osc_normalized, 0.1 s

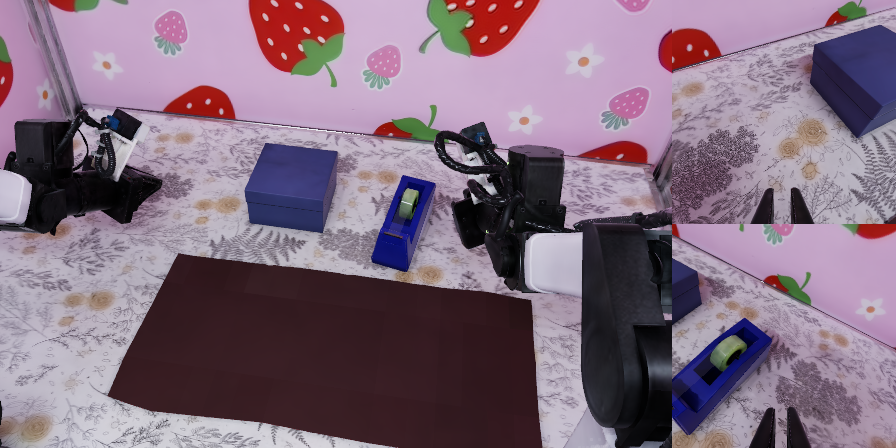R 435 -218 158, 87 27 -42, 40 -88 25, 8. L 439 261 104, 79 -39 -47, -46 -89 -3, 10. Camera -218 -131 714, 71 11 -70, 16 -99 1

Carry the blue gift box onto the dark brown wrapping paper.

[0.033, 0.044, 0.013, -0.007, 0.008, 0.043, 0.98, 0.033, -0.013, 0.010, 0.007, -0.008, -0.049, 0.96]
